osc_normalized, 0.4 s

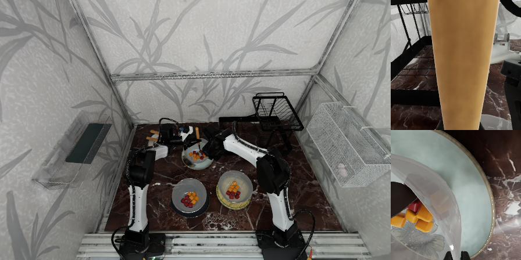R 392 -17 90, 23 26 -94, -60 -72 -35, 7. L 463 31 158, 9 -99 -8, -99 -8 -7, 18. Camera -132 36 904, 67 1 -75, -3 -100 -4

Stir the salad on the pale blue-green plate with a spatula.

[0.000, 0.000, 0.000, 0.000, 0.000, 0.000, 0.96, -0.106, 0.085, -0.013, -0.009, 0.296, 0.051, 1.00]
